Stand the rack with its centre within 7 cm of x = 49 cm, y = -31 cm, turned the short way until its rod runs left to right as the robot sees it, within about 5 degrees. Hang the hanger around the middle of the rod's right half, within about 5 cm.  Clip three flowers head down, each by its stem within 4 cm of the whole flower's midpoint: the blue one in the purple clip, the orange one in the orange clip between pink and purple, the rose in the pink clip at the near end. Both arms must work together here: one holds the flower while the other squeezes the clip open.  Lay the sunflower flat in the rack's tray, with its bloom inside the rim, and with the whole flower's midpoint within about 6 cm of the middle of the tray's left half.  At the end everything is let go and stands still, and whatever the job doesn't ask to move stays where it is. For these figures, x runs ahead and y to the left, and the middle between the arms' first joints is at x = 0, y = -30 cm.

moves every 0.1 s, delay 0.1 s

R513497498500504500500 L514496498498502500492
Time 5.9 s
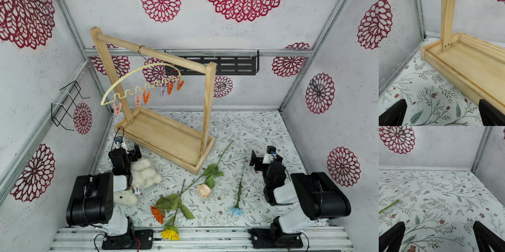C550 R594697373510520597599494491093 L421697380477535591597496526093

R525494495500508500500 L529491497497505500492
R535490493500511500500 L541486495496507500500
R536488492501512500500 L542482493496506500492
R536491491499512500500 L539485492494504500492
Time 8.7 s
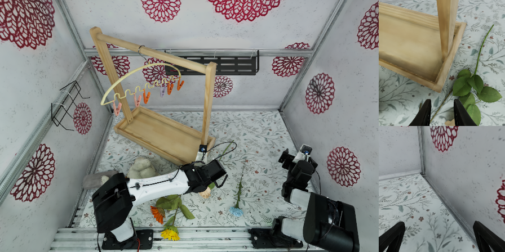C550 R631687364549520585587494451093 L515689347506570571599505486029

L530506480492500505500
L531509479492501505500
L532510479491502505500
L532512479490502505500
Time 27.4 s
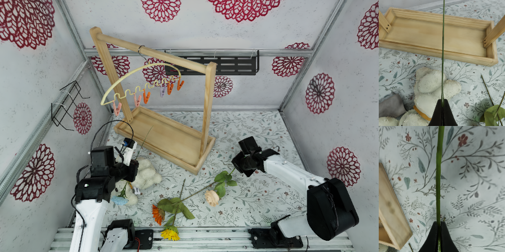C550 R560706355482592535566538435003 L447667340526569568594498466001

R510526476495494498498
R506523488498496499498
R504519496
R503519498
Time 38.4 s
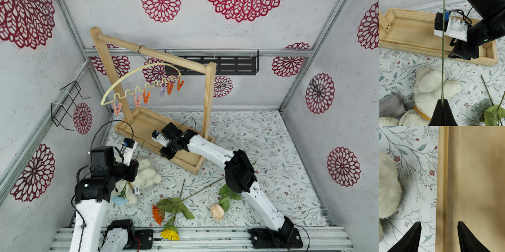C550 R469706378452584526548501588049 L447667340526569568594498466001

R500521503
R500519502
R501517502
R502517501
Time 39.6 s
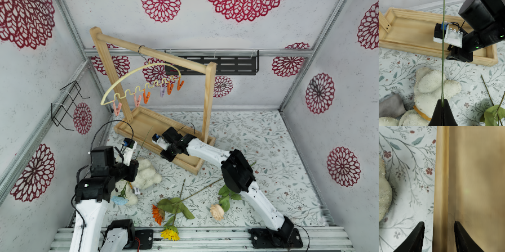C550 R467714379450583526548500588035 L447667340526569568594498466001

R504509499
R503504500
R502501501
R502500500500500500472
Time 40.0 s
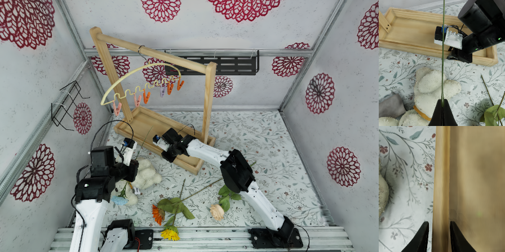C550 R468716378451584526548501588029 L447667340526569568594498466001

R501500500500500500472
R501500499500500500484
R501500499500499499483
R501500499500499499483
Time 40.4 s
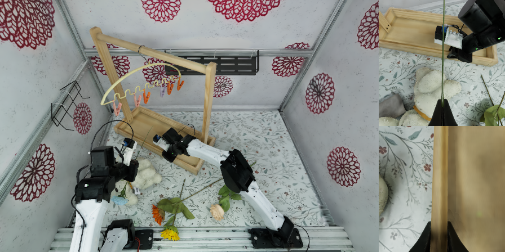C550 R468716378451584526548501587018 L447667340526569568594498466001

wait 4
R503500500500495499490
R506500501500492499490
R512500502501488499490
R519500502501484499490
R530501502501481499490
R539501500501479498490
R546500499502478496490
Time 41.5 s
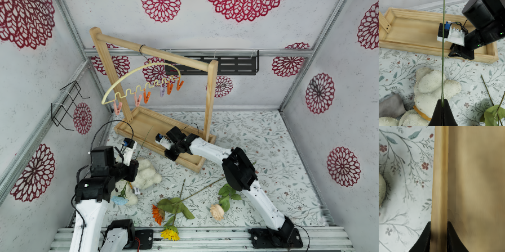C550 R471716380447582523544503590018 L447667340526569568594498466001

R550500497502478495490
R552500494502479495490
R552499492501480495490
R552499490501480494490
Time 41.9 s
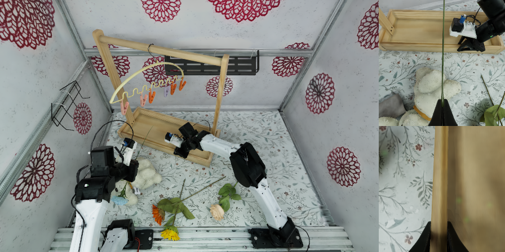C550 R483716383443581517532502595018 L447667340526569568594498466001

R552499489500481495490
R552499487500482495490
R553499486499483495490
R553499485499484494490
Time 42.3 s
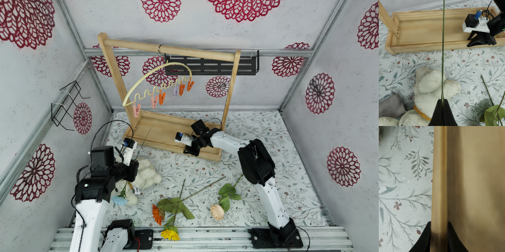C550 R496716384442580513522501598017 L447667340526569568594498466001

R553498484498485494490
R554498484498486494490
R556498484498487494490
R557497484498489494490
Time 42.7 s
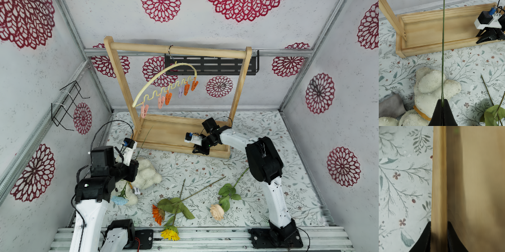C550 R508716385440580508513500599017 L447667340526569568594498466001

R558497484498490494490
R558497485498492493490
R559497486498494493490
R557497487498495493490
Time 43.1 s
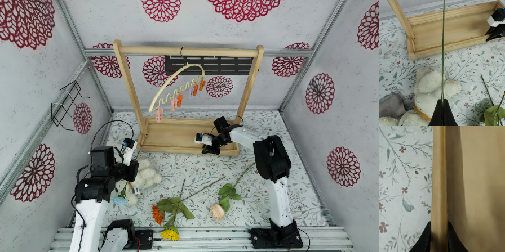C550 R521716384439579503506500600017 L447667340526569568594498466001

R557497487498497492490
R552497488498498492490
R548497489498499492490
R543496490498500492490
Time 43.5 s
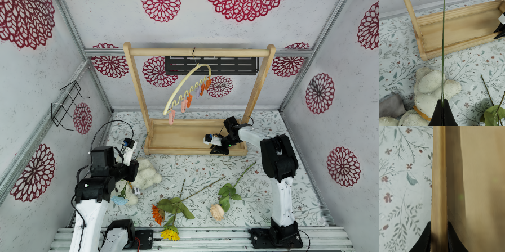C550 R532716383438578501502500600017 L447667340526569568594498466001

R540496491498501492490
R534496491498501491490
R529496492498501491490
R525496492498502491526
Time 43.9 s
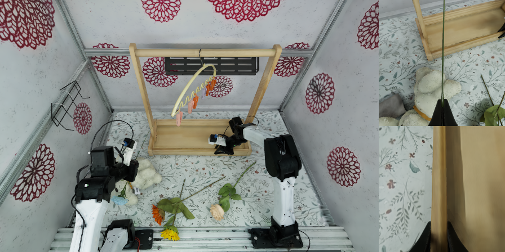C550 R537716383437578500500500600017 L447667340526569568594498466001

R523496492498502491526
R521495492498502492521
R509490492499500497500
R500487493
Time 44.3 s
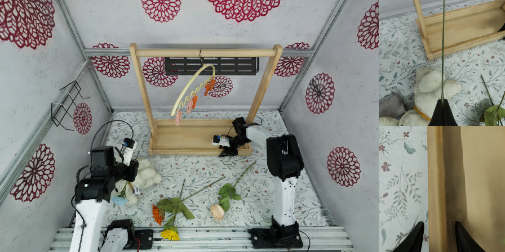C550 R544718383444583501504502600042 L447667340526569568594498466001

R496490495
R495480497
R496469498
R495456500500499501505
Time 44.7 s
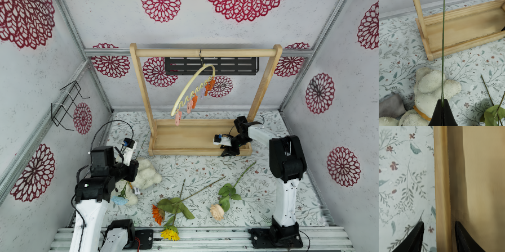C550 R545715381445584500504502600042 L447667340526569568594498466001

R495446503502499502505
R495460502
R496479498
R497496497
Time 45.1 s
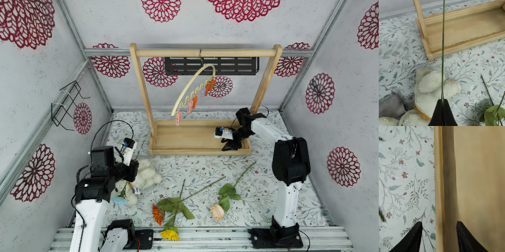C550 R545701382445583502503499600046 L447667340526569568594498466001

R496500499
R495500501
R495500503
R495499503
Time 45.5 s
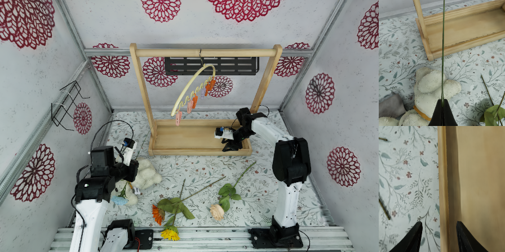C550 R545700381445584500503502600046 L447667340526569568594498466001

R496499504
R497501503
R498503501
R499505500
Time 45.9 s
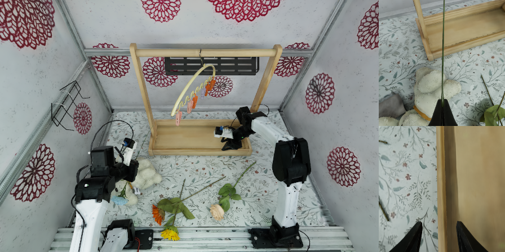C550 R544699381444583501503500600046 L447667340526569568594498466001

R499505500
R500505500
R500503501
hold
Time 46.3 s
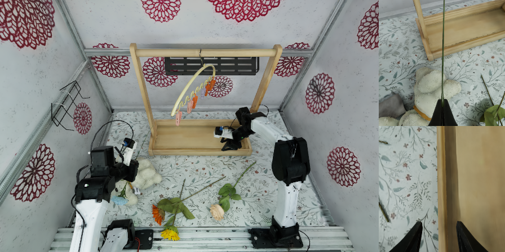C550 R544700381444583500502501600046 L447667340526569568594498466001

hold
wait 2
R494493503500504504500 L508498513502501496500
R488485505500507508500 L517496525504502492500
R483479507500510511500 L525494536507503489500
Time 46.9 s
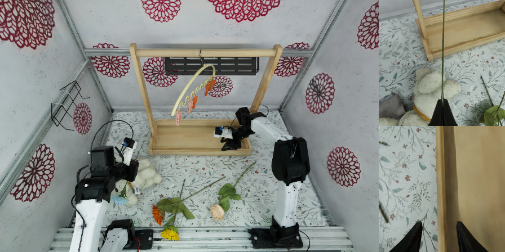C550 R543700382443582501504501600046 L448666341527568569594498465001

R485480505500508509500 L520495531506502491500
R486475505500509510500 L520493533507501490500
R486470506501510512500 L522489536508502489500
R485464508501511514500 L527487541510503487500
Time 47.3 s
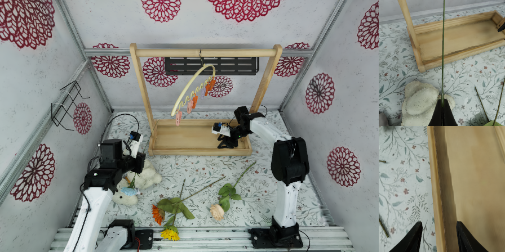C550 R538697384436577504512505599046 L455668351535564569592490462001

R488467505502509511500 L521489533508502489500
R489464506502509512500 L522488533509502489500
R489464506502509513500 L524486535510503488500
R489461508502510514500 L528488540510504487500
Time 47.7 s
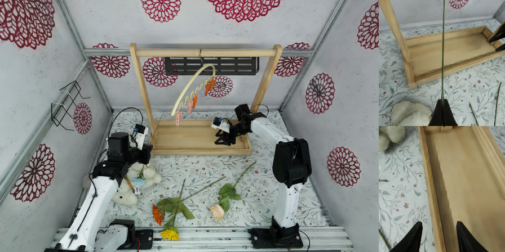C550 R535691387429570510521507598046 L462667361543556571590483459001

R492466507503508512500 L522490532507503489500
R493463508503509512500 L523488532508503488500
R493462509503509513500 L525485534510504487500
R493459511503510515500 L529485539511505486500
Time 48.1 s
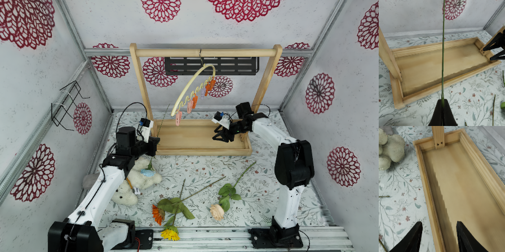C550 R532685390423562516528511595046 L468667370551548572586475456001

R495463509504508512500 L523485531509504489500
R497461510504509513500 L524480532510503488500
R499459511504509514500 L526475535512504487500
R499456513504510515500 L531475541513504485500
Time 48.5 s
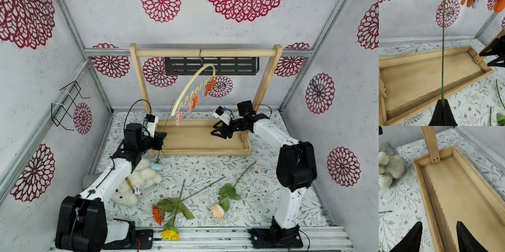C550 R530679392418553522534515593046 L475668379558540571582467452001

R500460511505508512500 L524477533512503488500
R501458513505509513500 L525475532513503487500
R503457514505509514500 L527472534514503485500
R504454516505511516500 L531472540515504484500
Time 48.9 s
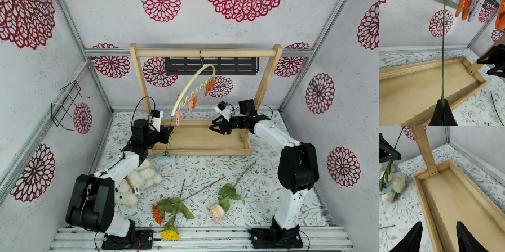C550 R528672396414544527539520590046 L483668389564529571576461448001

R505459513505509513500 L524477530512503487500
R506456515506509514500 L524476529513503486500
R506452517506510515500 L526473530514503484500
R507451519506511516500 L530475535514503483500
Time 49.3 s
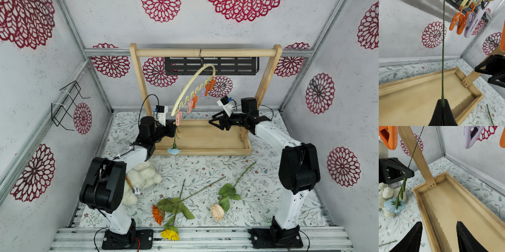C550 R528666400412534534543526586046 L490667399569516571569456443001

R508449522505512518500 L533479534514503482500
R510447525505512519500 L533478533515502481500
R510452524505512517500 L528477529515501482500
R510455529505512517500 L525476528515499481500
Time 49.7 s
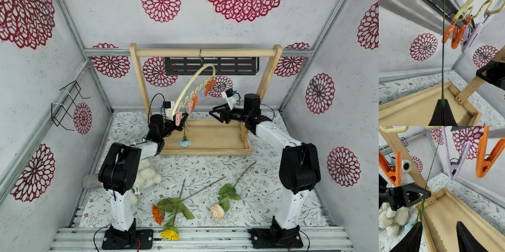C550 R528656406411520541546533582046 L501667409573499568559451436001

R508459532504513517500 L521477525514498481500
R507462533504512516500 L519479524513497482500
R508468527504511512500 L513484517510497486500
R504472521505509509500 L510486514508497487500
